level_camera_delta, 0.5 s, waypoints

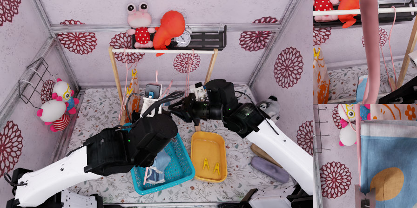R 56 509 399, -81 44 39, 45 89 -8, 14. L 1 414 340, 19 22 96, 98 1 -19, 5. Camera 886, 0 77 64, 100 1 0

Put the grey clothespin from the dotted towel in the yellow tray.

R498478499491502460486 L500497500501500498495
